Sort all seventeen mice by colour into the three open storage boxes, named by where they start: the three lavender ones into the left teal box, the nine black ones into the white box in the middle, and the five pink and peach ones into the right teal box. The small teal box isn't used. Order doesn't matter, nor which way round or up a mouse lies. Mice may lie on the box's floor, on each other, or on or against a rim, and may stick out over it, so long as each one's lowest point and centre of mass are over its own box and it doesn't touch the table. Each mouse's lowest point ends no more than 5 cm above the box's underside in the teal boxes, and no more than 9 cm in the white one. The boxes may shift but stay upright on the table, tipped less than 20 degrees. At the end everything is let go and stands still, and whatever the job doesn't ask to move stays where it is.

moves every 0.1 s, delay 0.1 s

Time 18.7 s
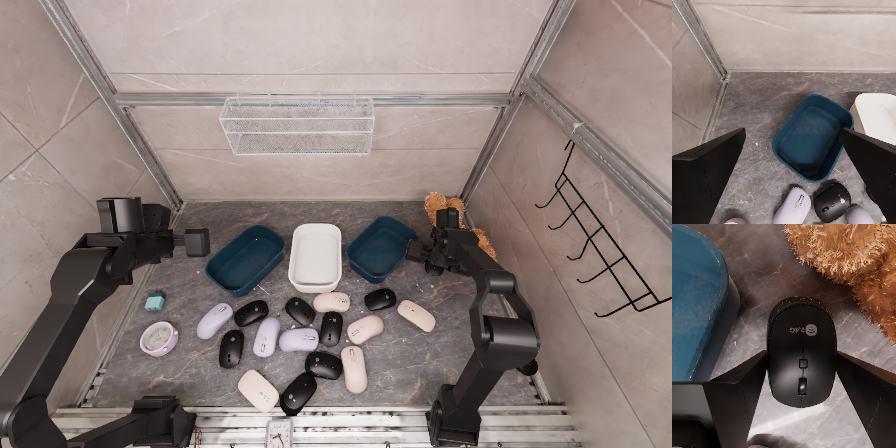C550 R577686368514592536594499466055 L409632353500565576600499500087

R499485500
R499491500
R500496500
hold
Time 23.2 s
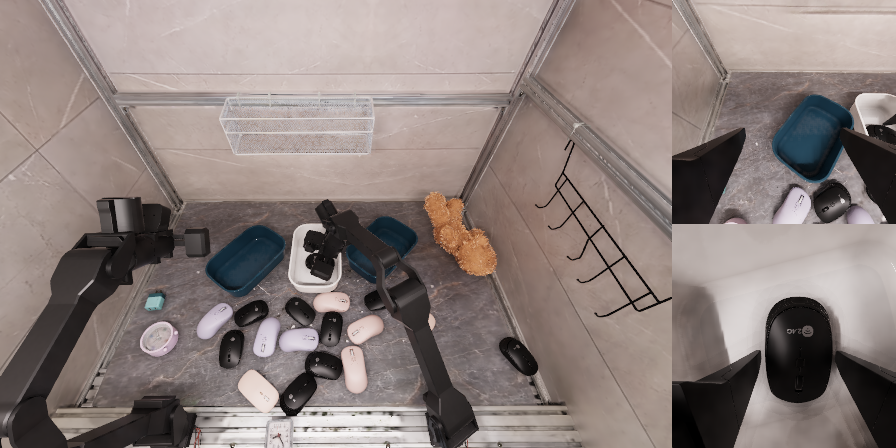C550 R488696375467594510525498597068 L409632353500565576600499500087

R500484500504500503500
R500486500504500503500
R501489500503500502500
R500488500503500502500
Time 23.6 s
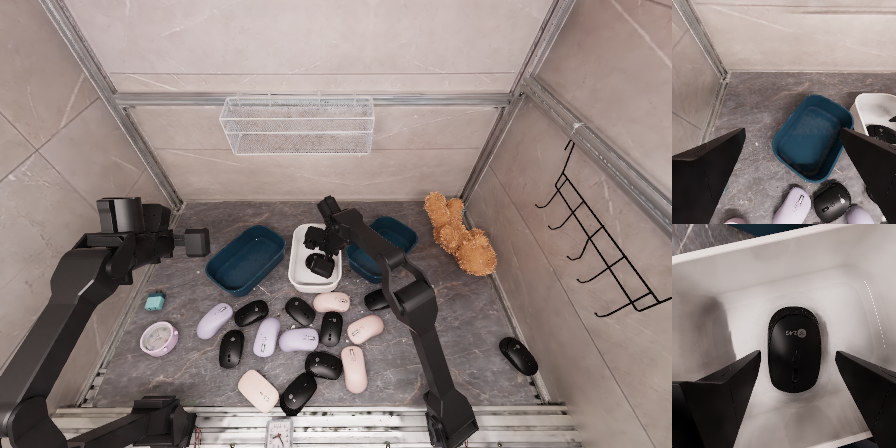C550 R488690375463592515526494596068 L409632353500565576600499500087

R500486500504500502500
R499485499504500503500
R500485500504500503500
R500485500504500503500
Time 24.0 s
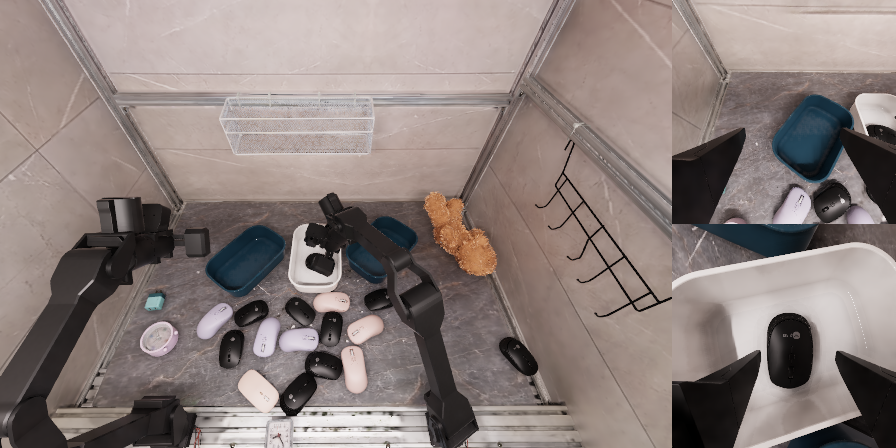C550 R487684375460590520526490596068 L409632353500565576600499500087

R500488500503500502500
R500495499
hold
hold
